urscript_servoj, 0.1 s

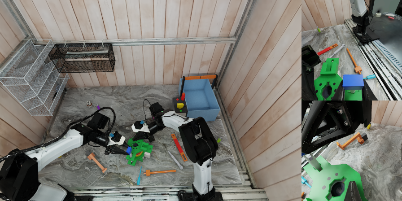R joints 27 111 72 -37 -66 -76, 268 -1 124, -33 86 -39, 93 36 0, 0. L joints -29 86 54 -35 65 66, 187 26 175, -30 -87 -39, -94 34 -2, 26. Camera -115 -96 903, 63 1 -78, -2 -100 -3
servoj([0.4659, 1.9434, 1.2590, -0.6498, -1.1549, -1.3285]) # right
rq_move(255) # right
servoj([-0.4999, 1.5061, 0.9457, -0.6042, 1.1344, 1.1584]) # left
rq_move(185) # left

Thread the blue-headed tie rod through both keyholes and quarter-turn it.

servoj([0.4657, 1.9512, 1.2483, -0.6552, -1.0907, -1.3195]) # right
servoj([-0.4972, 1.5271, 0.9329, -0.5929, 1.1274, 1.1678]) # left
rq_move(255) # left
